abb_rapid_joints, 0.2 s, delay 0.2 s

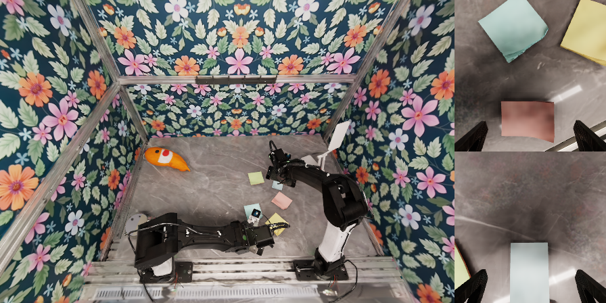R joints 20 107 71 -35 17 40, 398 -213 47, 38 -17 -91, -39 -92 1, 94. L joints -80 96 58 -36 -18 -51, 116 -26 54, 37 -21 -90, -45 -89 2, 94. Camera -122 62 893, 64 0 -77, -1 -100 -1
T_ROB_R: MoveAbsJ [19.8,107.4,71.0,-35.3,17.1,40.5], vmax, fine, tool0;
T_ROB_R: g_MoveTo 93.8;
T_ROB_L: MoveAbsJ [-79.7,95.9,58.2,-35.7,-18.4,-51.0], vmax, fine, tool0;
T_ROB_L: g_MoveTo 93.8;

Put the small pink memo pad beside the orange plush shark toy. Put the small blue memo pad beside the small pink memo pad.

T_ROB_L: MoveAbsJ [-79.5,96.4,58.0,-36.3,-18.7,-50.7], vmax, fine, tool0;
